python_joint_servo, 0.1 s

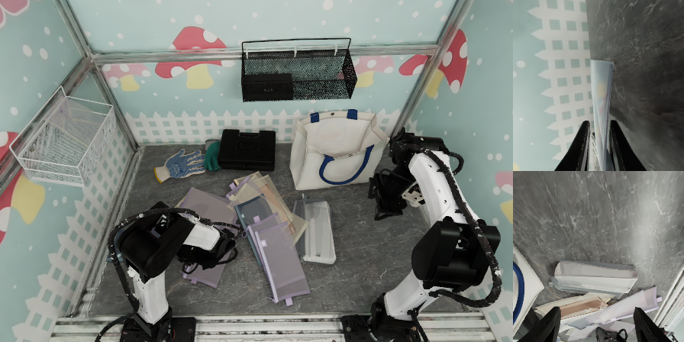R joints -8 95 91 -87 -9 85, 285 -315 196, 1 15 -99, -100 5 0, 68. L joints -37 107 41 -51 -67 -32, 243 320 56, 39 86 -33, -7 -33 -94, 16. Camera -150 27 886, 64 0 -77, -1 -100 -1
right.servo_j([-0.138, 1.650, 1.594, -1.519, -0.155, 1.480])
right.gripper.move(0.068)
left.servo_j([-0.654, 1.864, 0.719, -0.886, -1.175, -0.562])
left.gripper.move(0.016)

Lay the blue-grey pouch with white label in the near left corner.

right.servo_j([-0.138, 1.650, 1.594, -1.520, -0.155, 1.483])
left.servo_j([-0.596, 1.735, 0.650, -0.721, -1.052, -0.299])
left.gripper.move(0.024)
